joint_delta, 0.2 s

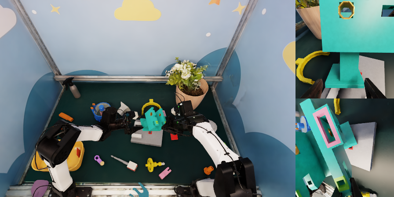R joints 13 77 56 -41 -30 33, 290 -155 150, 28 57 -77, -12 -78 -61, 13. L joints -30 108 48 37 41 22, 349 -18 113, 28 -91 -30, -96 -25 -13, 68. Camera -117 -63 898, 63 0 -77, 0 -100 0

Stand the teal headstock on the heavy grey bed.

R500500500500500500487 L499506506519509505501
